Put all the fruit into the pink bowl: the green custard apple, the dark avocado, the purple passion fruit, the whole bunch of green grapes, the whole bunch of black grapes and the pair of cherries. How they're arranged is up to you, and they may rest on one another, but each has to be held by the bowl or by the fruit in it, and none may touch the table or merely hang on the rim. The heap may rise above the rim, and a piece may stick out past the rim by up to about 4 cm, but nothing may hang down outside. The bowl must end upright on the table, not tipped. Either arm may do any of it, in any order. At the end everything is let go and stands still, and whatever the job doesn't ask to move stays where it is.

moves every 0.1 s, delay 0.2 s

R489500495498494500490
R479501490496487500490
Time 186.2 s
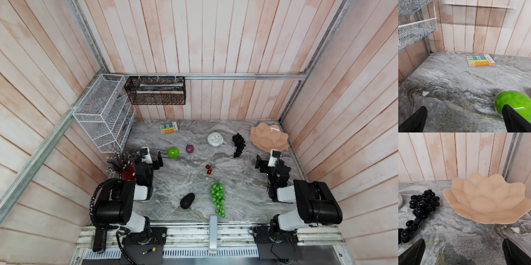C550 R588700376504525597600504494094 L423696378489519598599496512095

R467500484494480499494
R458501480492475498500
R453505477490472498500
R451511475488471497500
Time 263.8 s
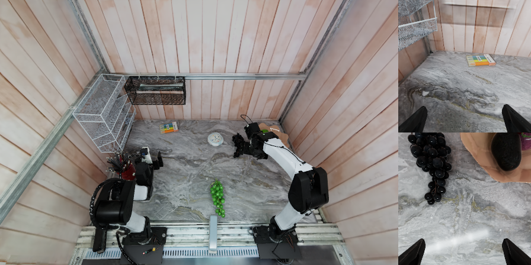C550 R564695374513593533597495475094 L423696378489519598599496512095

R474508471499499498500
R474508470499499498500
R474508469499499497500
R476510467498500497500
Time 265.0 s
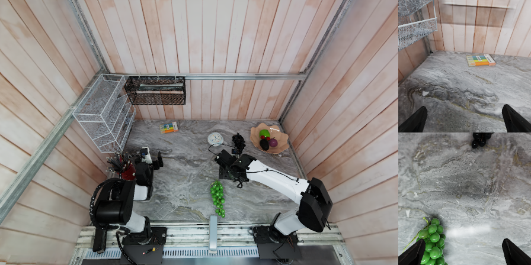C550 R534698344510593536599494488094 L423696378489519598599496512095

R481513467498500493500
R480513468498500493500
R481511471499501493500
R486507481499502494500
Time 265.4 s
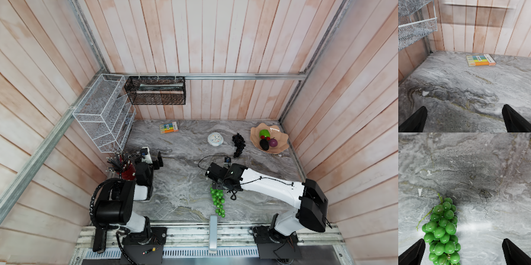C550 R526699333509593536599493492094 L423696378489519598599496512095

R489505485500502494500
R491506487500501494500
R492506487500501493500
R492507487500500493500
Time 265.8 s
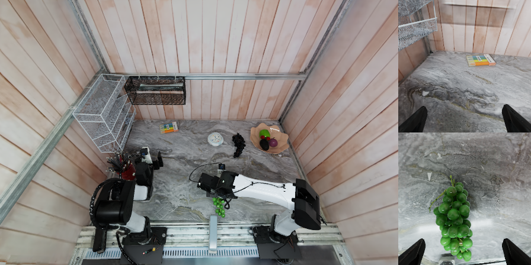C550 R519701326509593535600493493094 L423696378489519598599496512095

R496506492500500494500
R498505494500500494500
R499505494500500494500
R497505493500500493500
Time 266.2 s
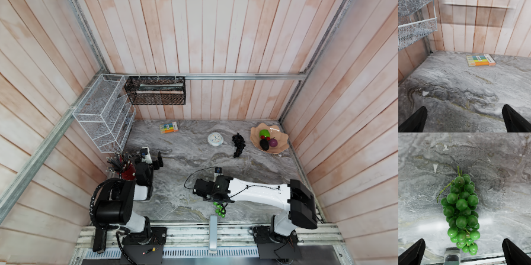C550 R516701322509593535600492494094 L423696378489519598599496512095

R497506493500500493500
R497506493500499493500
R499506495500500493500
R501505497501500493500
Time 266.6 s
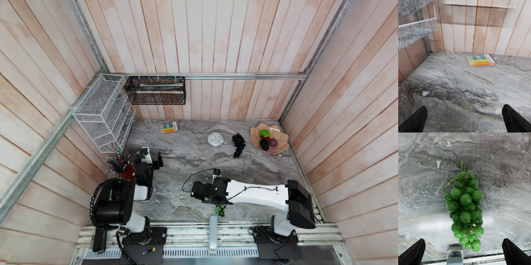C550 R513702320509593535600492494094 L423696378489519598599496512095

R502505499501500494500
R503505499501500494500
R504505500500500494500
R504505500500499493500
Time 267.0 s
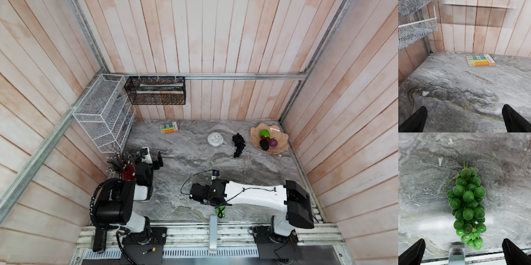C550 R513702319509593535600492494094 L423696378489519598599496512095

R503504500500499494500
R502502500500499496500
hold
hold
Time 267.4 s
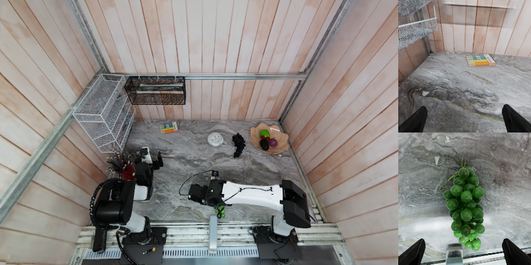C550 R513703319514593535599488494094 L423696378489519598599496512095

hold
hold
hold
R503510503500496500500
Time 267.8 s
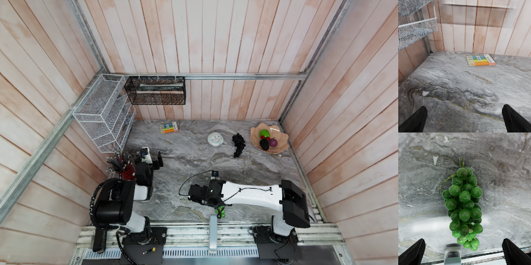C550 R514703319515592536599486494094 L423696378489519598599496512095

R506519507500493500500
R508530510500490500500
R506533512500490501500
R500522512501492504500
R495517511502495506500
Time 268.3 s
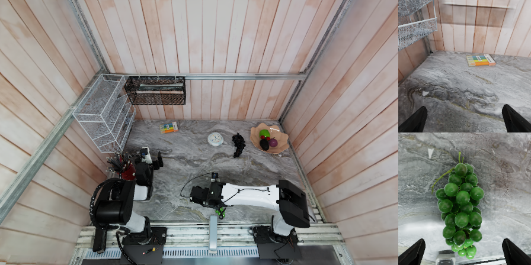C550 R517711320516592535598482502094 L423696378489519598599496512095

R494516510502497505500
R497517510501498504500
R500517509501499503500
R501515507
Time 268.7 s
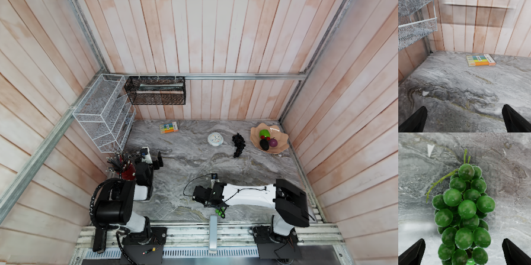C550 R516715322512592537599485505094 L423696378489519598599496512095

R502514505
R502513505
R503514505
R504515504
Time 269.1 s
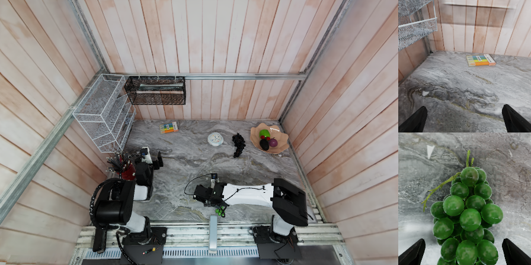C550 R516718324510592537599487506094 L423696378489519598599496512095

R504513503
R504511503
R504509503
R504508503500500500495
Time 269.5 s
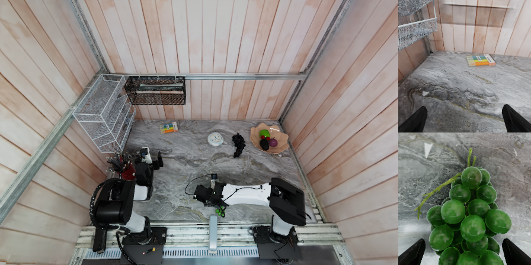C550 R516721324510592537599487506094 L423696378489519598599496512095

R504508502499500499495
R505508502499500499490
R505507502499500499490
R504506501500500500490
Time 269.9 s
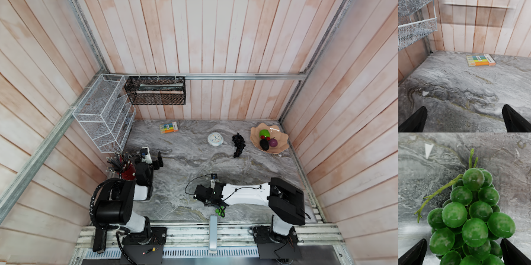C550 R516721325510592537599487506086 L423696378489519598599496512095

R503505501500500500490
R502503500500500500490
R500501500500500500490
R500501500500500500490
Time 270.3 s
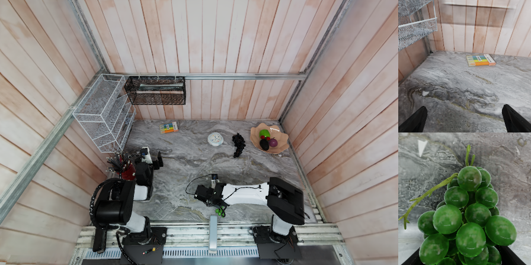C550 R517723325511592537599486506073 L423696378489519598599496512095

R501501500500500500490
R501500500500500500490
R500500500499500500490
R500500500499500500490
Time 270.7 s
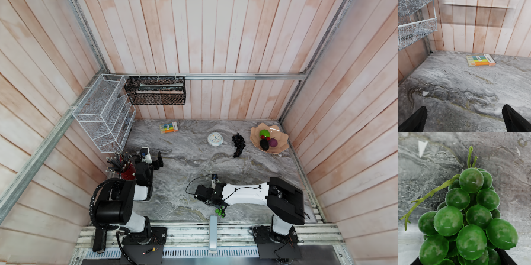C550 R517723325510592537599486506060 L423696378489519598599496512095

R500500499499500500490
R500500499500500500490
R500500499499500500495
R500500499499500500495
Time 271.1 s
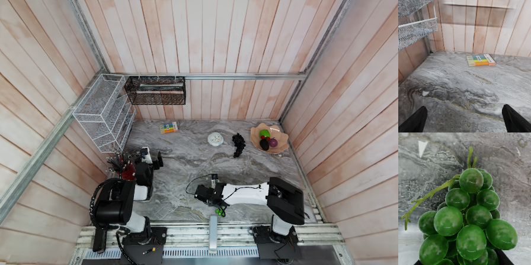C550 R517723325510592537599486506056 L423696378489519598599496512095

R500489500500500500495
R500478500500500500505
R505467506
R510457512500499501500
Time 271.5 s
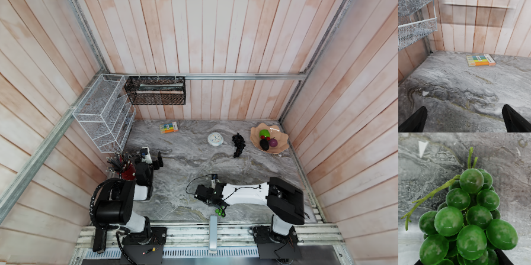C550 R517722325511592537599485506056 L423696378489519598599496512095

R516456521502496503500
R520459525502493503500
R523467526502490502500
R525475526502488500500
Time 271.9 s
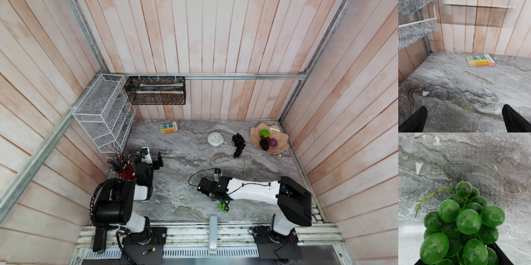C550 R522712331510592538599487506056 L423696378489519598599496512095

R526480525501486499500
R525481526501485500500
R522480528502485502500
R520478529504485503500
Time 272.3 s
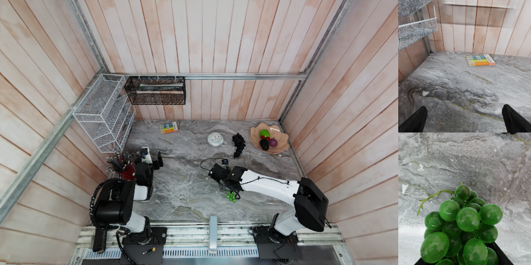C550 R531707339509592538598485511056 L423696378489519598599496512095

R518478530504484503500
R517478530504484503500
R517478531504484504500
R515475532505484504500
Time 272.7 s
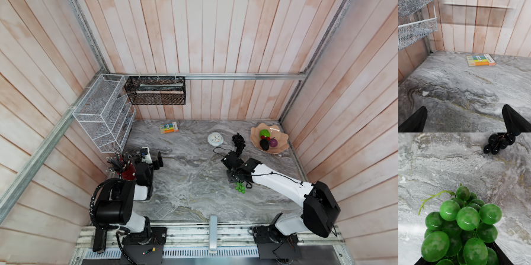C550 R542703348506592538597485520056 L423696378489519598599496512095

R514471535507483505500
R512467538508483506500
R511465540509483507500
R511465540509484506500
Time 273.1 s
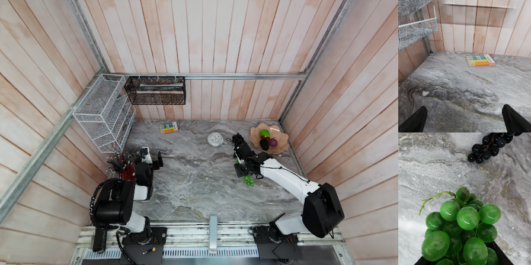C550 R552701356503593536595485529056 L423696378489519598599496512095

R511468540509483506500
R512471539507483505500
R513473538507483504500
R514472538507484504500
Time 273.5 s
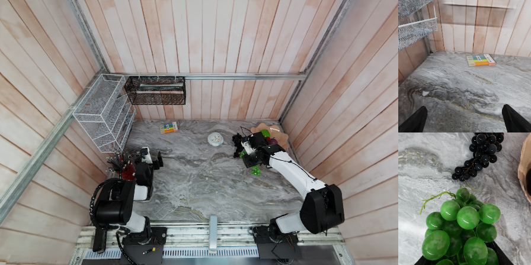C550 R561695367497592540592487537056 L423696378489519598599496512095

R514473536506484504500
R515473535506484504500
R515473535506484504500
R514473534505484504500
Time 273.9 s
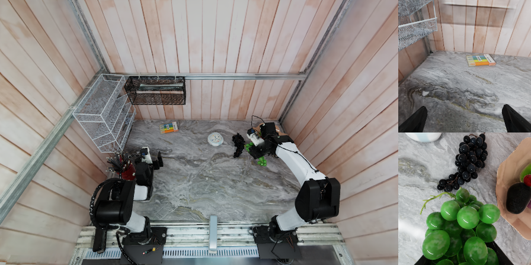C550 R570690378491591541588488545056 L423696378489519598599496512095

R514473533505484504500
R514474533505484505500
R515475531505484505500
R515476530505484505500
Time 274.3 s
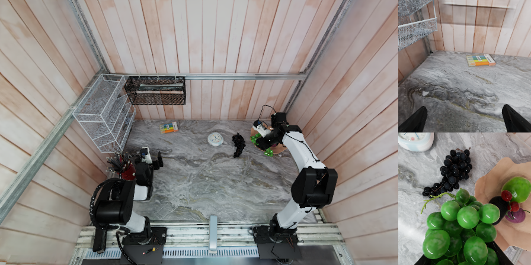C550 R579685388486590541584489554056 L423696378489519598599496512095

R515477530504485505500
R514478529504485505500
R514487528504485505500
R513496525503485505500
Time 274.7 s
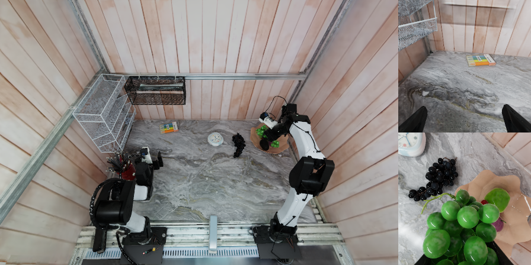C550 R588680399480589542578489561056 L423696378489519598599496512095

R505514516502485505500
R498525510502485506500
R490533504503486506500
R487533507505488505500
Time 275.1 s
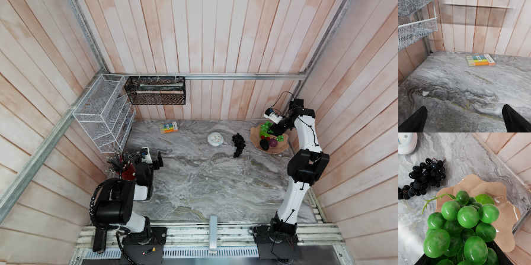C550 R596682407475588540572490569056 L423696378489519598599496512095

R488522510507491504500
R490512514509494503500
R490506516510495503500
R489507514508496503500
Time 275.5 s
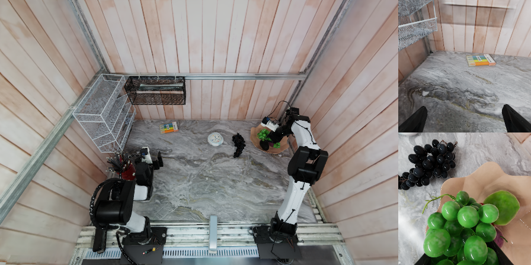C550 R595696405469589534566494575056 L423696378489519598599496512095

R489506512507497504500
R489501512507497504500
R489501511506497504500
R489500510506497503500
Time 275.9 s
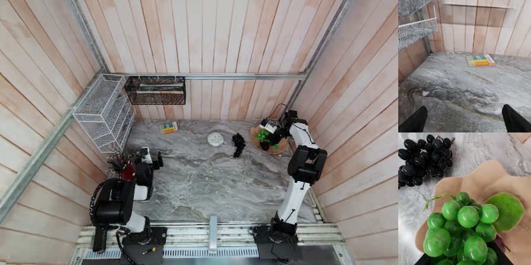C550 R595701406469588536566492575056 L423696378489519598599496512095

R489502509505497503500
R489504508505498504500
R489503508504498504500
R489501508504498504500
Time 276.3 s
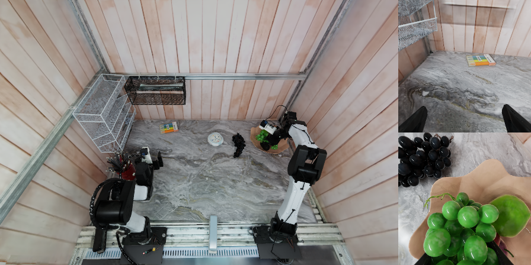C550 R595703407469588537566491575056 L423696378489519598599496512095

R489498509504498503526
R489498508504498503526
R489498507504498504516
R489499505503498504500
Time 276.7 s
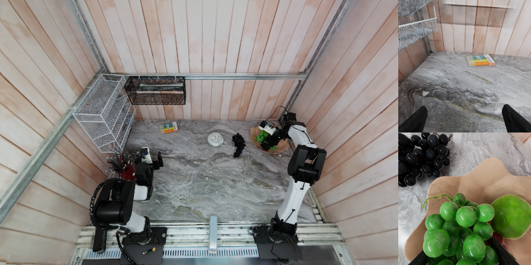C550 R595704407469587538566490575081 L423696378489519598599496512095

R489498505503498504500
R489496506503498504500
R489496505502498503500
R491497504502498503500
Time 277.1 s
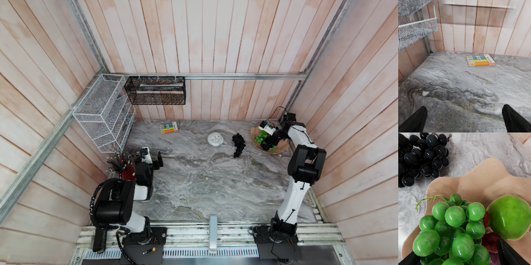C550 R595705408469587539565490575081 L423696378489519598599496512095

R493498502
R498499501
hold
R502501499
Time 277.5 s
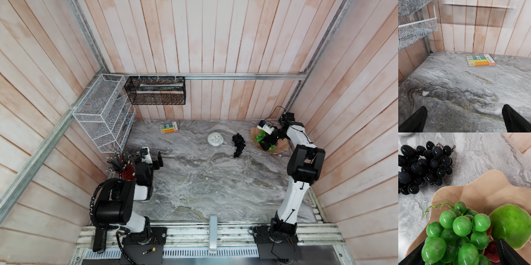C550 R592704409466585540564490576081 L423696378489519598599496512095

R502501499
R502501499
R502501499
R502501499
R502501499
hold
R501489499
R500476499499500499500
R500459500499505500500
R500447501500509501500
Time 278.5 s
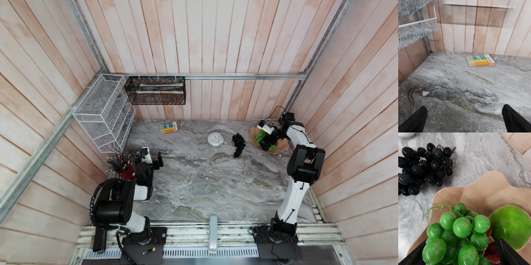C550 R592703409465585540564491576081 L423696378489519598599496512095

R493449496500515502514
R485452491499520503514
R472460486500523503508
R464466484502525503500
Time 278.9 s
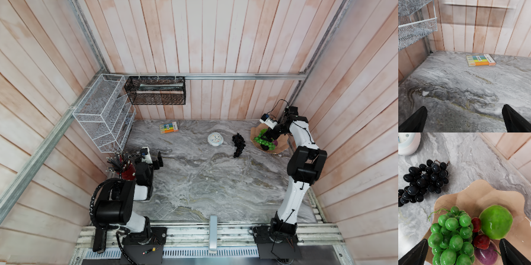C550 R591691410468584543572493569093 L423696378489519598599496512095

R462479484504526503500
R465487490506528503500
R469491495508529502500
R471490498510530502500
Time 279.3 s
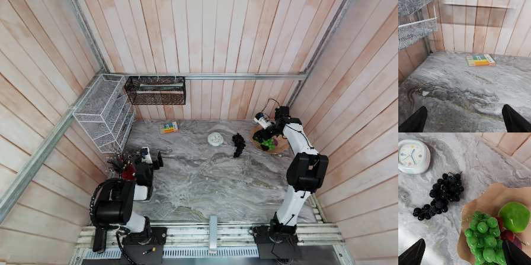C550 R576688402473585545585498553094 L423696378489519598599496512095

R472488500512531502500
R472486501513531502500
R474489502514532502500
R477493503514531502500
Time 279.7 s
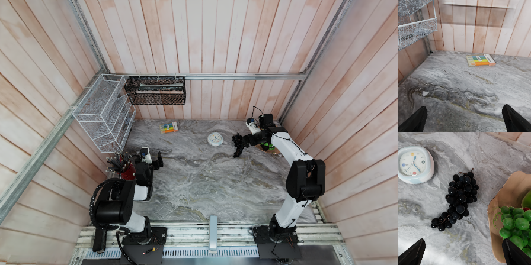C550 R564692397483585549594499535094 L423696378489519598599496512095

R489491505513525501500
R498493508513523501500
R503493510513521501500
R504497509512520501500
